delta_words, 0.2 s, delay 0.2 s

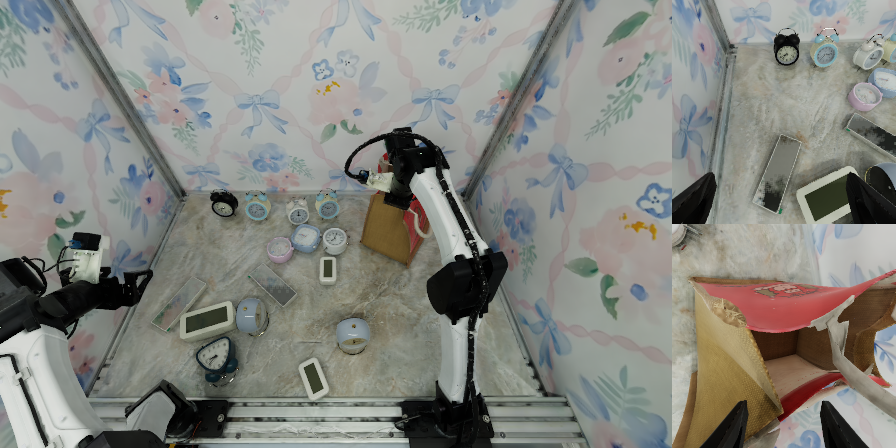R 179 553 550, 12 86 49, 31 -50 81, 51. L -457 535 290, 6 60 80, 100 0 -7, 92. Camera 796, 0 78 63, 100 0 0

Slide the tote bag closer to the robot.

R down 30 away 3 tipnear 6 open 1 L right 0 tipaway 0 open 1
